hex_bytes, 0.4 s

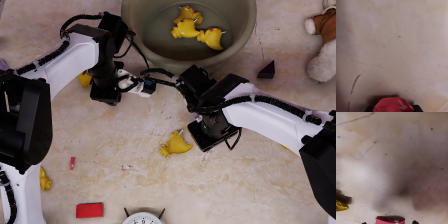R 69 818 275, -2 100 2, 87 1 49, 42. L -174 832 399, -1 100 -2, -12 -2 -99, 36. Camera 850, -4 92 39, 100 4 0

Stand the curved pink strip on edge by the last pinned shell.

80780881180E80580089B800800800800800800AE2
